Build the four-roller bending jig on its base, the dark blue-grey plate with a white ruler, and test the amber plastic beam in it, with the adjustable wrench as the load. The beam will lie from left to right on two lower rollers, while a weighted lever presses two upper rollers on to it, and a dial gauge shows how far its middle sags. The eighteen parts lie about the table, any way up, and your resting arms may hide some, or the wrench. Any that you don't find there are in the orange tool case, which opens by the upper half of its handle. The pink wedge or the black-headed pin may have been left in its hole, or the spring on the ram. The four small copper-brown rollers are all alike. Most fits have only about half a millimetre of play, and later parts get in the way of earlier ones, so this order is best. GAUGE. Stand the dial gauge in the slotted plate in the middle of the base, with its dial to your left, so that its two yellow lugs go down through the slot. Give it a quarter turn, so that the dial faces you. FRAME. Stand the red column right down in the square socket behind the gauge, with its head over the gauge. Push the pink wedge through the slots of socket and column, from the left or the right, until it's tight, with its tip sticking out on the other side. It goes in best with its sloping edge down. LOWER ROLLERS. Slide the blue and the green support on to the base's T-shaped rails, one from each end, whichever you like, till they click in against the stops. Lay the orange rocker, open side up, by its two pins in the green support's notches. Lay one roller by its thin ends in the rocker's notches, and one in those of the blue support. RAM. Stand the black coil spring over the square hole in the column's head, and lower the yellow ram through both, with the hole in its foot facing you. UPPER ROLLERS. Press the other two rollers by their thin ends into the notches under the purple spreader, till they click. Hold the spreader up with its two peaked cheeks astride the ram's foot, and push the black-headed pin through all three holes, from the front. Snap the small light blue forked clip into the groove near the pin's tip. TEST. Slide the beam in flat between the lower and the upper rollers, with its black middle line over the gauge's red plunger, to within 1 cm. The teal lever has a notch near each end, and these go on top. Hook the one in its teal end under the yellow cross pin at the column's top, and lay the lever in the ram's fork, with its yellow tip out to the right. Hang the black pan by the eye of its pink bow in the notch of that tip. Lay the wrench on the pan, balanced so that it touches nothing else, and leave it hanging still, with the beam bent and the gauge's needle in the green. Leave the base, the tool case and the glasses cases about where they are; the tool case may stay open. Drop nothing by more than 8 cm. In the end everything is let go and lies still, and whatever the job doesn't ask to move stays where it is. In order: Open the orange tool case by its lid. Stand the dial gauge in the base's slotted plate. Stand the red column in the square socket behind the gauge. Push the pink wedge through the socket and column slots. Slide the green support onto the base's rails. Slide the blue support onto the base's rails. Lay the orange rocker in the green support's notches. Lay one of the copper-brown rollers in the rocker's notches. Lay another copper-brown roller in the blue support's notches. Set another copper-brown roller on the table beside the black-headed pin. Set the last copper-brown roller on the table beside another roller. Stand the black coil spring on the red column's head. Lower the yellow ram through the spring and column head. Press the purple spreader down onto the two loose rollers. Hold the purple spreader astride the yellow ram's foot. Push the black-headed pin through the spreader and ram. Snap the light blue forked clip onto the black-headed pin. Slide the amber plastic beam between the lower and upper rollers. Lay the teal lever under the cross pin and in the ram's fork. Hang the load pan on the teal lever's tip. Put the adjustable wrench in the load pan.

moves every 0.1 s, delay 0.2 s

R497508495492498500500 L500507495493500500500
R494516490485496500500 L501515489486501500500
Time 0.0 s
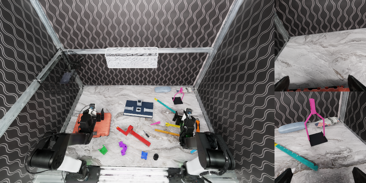C548 R581693366523527594597505475095 L418688373494526596599514503095

R492513487482495500500 L501511486484501499500
R491506487482494500500 L501503486484501499500
R490502488482494500500 L502499488485502498500
R489501488482493500500 L503498488485502498500
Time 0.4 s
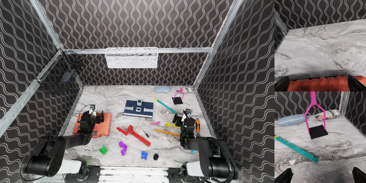C548 R579694362519539590597504477095 L418690369494539592599516500095

R487495484479492500500 L503494483481502497500
R483489481476490499500 L503488478477502496500
R481480479475488499500 L503479475476502496500
R481479476473487499500 L502479472474502495500
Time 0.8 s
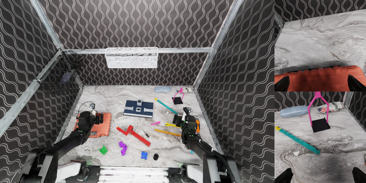C548 R577690360515550585598502482095 L419687366496551586599514496095

R481485472470487499500 L502487467471502496500
R481489468468487500500 L503491464469502496500
R480488466468487500500 L504489463470503496500
R481488466468487500500 L503486463470503496500
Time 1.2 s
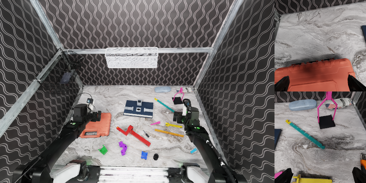C548 R572679357506566575600499492095 L419677361499567574599511491095

R481487467469487499500 L502487465471502496500
R481486467470488499500 L503487466471502496500
R483485471474489500500 L503488469475502497500
R485484474477490500500 L502487473478502497500
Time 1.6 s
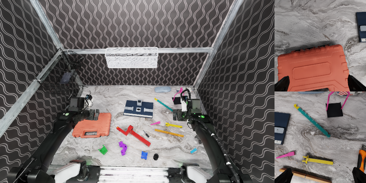C548 R567671353499582557600499503095 L420669355503582557599506487095

R489488480483492500500 L501490480484502498500
R491490486488493500500 L501491488490501498500
R493495489492495500500 L501495491494501499500
R495497491495496500500 L501496494496501499500
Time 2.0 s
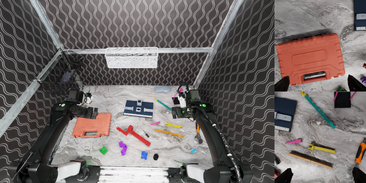C548 R564666350496590544600500509095 L420665351504590543599502486095

R496498492497497500500 L500496496
R496498494498497500500 L500496498
R496497495498497500500 L500496499
R496497495498497500500 L500495499
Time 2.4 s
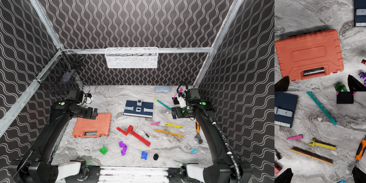C548 R564666349496591541599500510095 L420665349505591541599501486095

R497496497 L500496500
R498497498 L500498499
L500500499
hold
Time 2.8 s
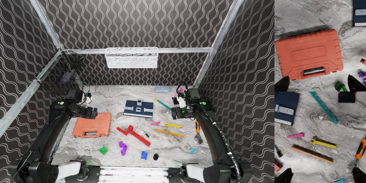C548 R563665348495592540599500512095 L420664349505591541599501485095

hold
hold
hold
R491501501499500504500 L500502500501504502500
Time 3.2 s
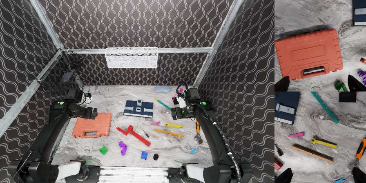C548 R563666348495592539599501513095 L420664349506591540599501485095

R481501501498500508500 L500504499501508503500
R467503502495499513483 L498508496501513505488
R459503502494498516483 L497513494500516506488
R457504501493498516490 L497515492500517507494
R456504501492498516485 L498513491501518507491
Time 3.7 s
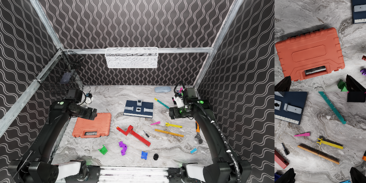C548 R555666349485592536598509517079 L420666348506592539597504476083

R455504501492498517485 L498512491502518507491
R453504502492498517492 L497512491502518507494
R466503501495500513500 L498509494502514505500
R465502504496499513486 L498510494502514505490
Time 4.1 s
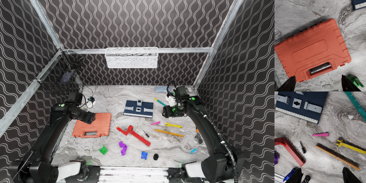C548 R541669349470592527595525520064 L418671345506593536591510460074

R462502506496499514486 L498511494502515505490
R455505507494497516492 L498514491502516506495
R465504506495499513500 L499510493502513505500
R465503506496499514485 L499510494502513505491
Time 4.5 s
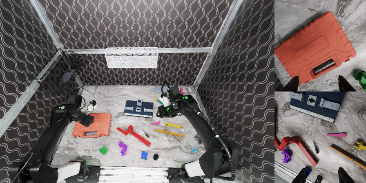C548 R528672349457588518589539522051 L417675343506594535583514447065

R462501506496498515485 L498510494502514505490
R454504506495497517492 L497514491501516506494
R464504506495498513500 L498511493501512505500
R464504506495498514486 L498510493501513505491
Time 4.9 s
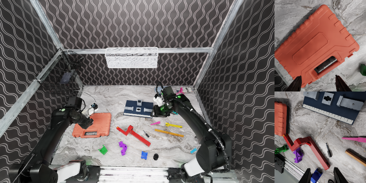C548 R518673350447584513584549523036 L416677341506594534576518437055

R461504506495498515486 L498511493501514506491
R454505506494496517492 L496514491501516507495
R463504505496497513500 L497512492501512505500
R464504506495497514487 L496511492501512506490
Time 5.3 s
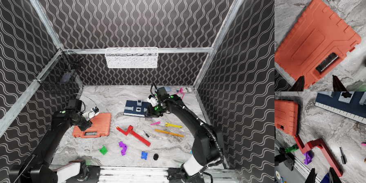C548 R507676350438578506577560523023 L416681339506594532566521428047

R461503506495497515487 L496512493501514506491
R454505506494496517493 L496515491501516507495
R463505505495497514500 L496512492501512506500
R463504505495497514500 L496512492501512506495
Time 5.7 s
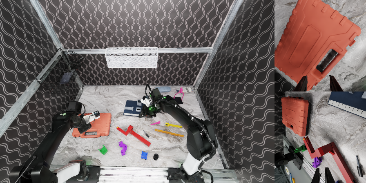C548 R495680351429570498568570522009 L415684337505595531555523420038

R462502506495497516500 L496512492501513507495
R455506506494496517500 L495515490500515508500
R465505505495496514500 L496512492500512506500
R464504505495496514491 L495512492500512506500
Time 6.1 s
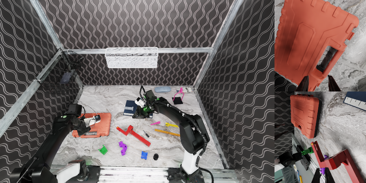C548 R483685351421560490558579520009 L414688334504595530541525413033

R462502506495496515491 L495513492501513507500
R455505506495495517500 L495516489500515508500
R465505503495496514500 L496512491500512506500
R467507502494496513500 L495512492500512506500
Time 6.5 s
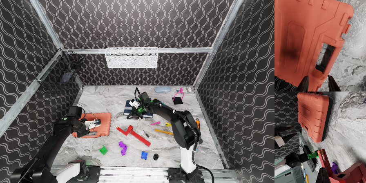C548 R473688352416551484548586518000 L413691333503596529530527408033

R465506504494496514500 L495513491500513507500
R462507505495496515500 L495516489499514507500
R463511502494495514500 L495515488499513507500
R468510501495496512500 L495514490499512506500
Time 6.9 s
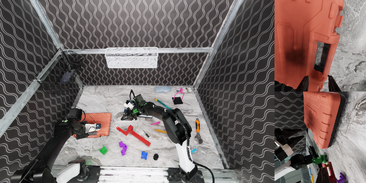C548 R462693353411541478538591514000 L412694331502596528517527405033

R473505503496496512500 L496512491500510505500
R482499504498498509500 L497509493500507504500
R485498504499498508500 L498507493500504503500
R487500503499498507500 L499506494500502502500
